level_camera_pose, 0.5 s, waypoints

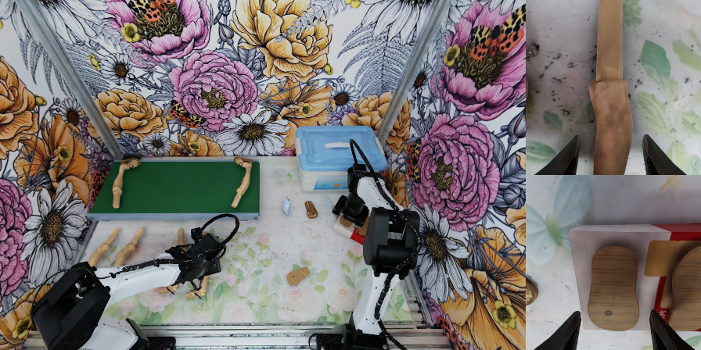R 304 842 496, 2 100 5, 84 1 -54, 62. L -190 875 348, 2 91 42, 97 -12 21, 58. Camera 901, 0 76 65, 100 0 0
R576711374502600505584501446062 L453719337502591542597488521058

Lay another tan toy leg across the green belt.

R576711374502600505584501446064 L453719337503591542597487520057
